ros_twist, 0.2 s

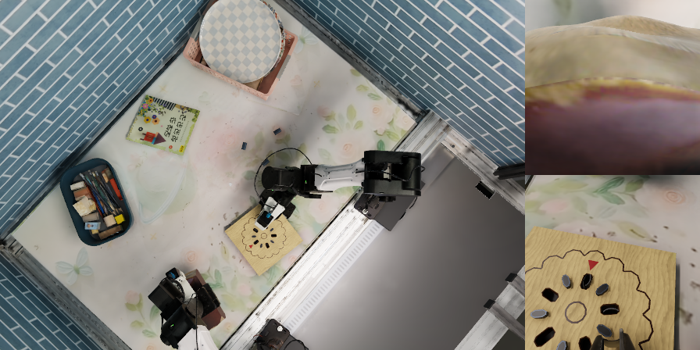R 230 -10 58, 3 83 -55, 100 -2 2, 11. L 238 280 99, -1 1 -100, -33 -94 0, 74. Camera 239 -26 1283, 6 -7 -100, -80 -60 0

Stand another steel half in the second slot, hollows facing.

right_twist: {linear: {x: -0.001, y: 0.001, z: -0.002}, angular: {x: 0.02, y: 0.01, z: 0.00}}
right_gripper: {position: 0.009}
left_twist: {linear: {x: 0.000, y: 0.000, z: 0.000}, angular: {x: 0.00, y: 0.00, z: 0.00}}
left_gripper: {position: 0.034}
